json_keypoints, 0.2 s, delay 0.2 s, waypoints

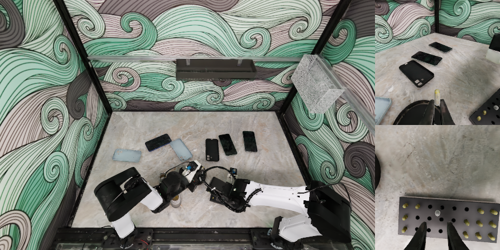R 172 -118 54, 40 -7 -91, -24 -97 -3, 27. L 257 2 117, 64 -74 -21, -76 -65 -1, 10. Camera -135 62 908, 64 0 -77, 0 -100 0
{"right": {"points": [123.7, -110.0, 163.5, 177.4, -95.1, 54.7, 166.3, -140.6, 53.0]}, "left": {"points": [180.9, 90.9, 141.7, 245.9, -7.8, 116.4, 268.5, 11.3, 116.8]}}

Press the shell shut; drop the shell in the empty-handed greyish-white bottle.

{"right": {"points": [128.3, -103.8, 150.2, 187.7, -92.9, 43.8, 172.8, -138.2, 41.6]}, "left": {"points": [181.0, 91.1, 142.3, 246.8, -6.7, 116.1, 267.3, 10.8, 116.4]}}
